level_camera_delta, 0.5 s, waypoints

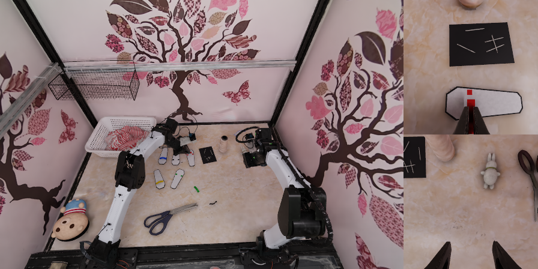R 230 755 494, -10 91 41, 97 0 23, 52. L -80 855 624, 60 79 10, 17 -1 -98, 8. Camera 894, 0 75 66, 100 0 0

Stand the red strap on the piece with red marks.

R500500500500500500501 L508516503500500500496
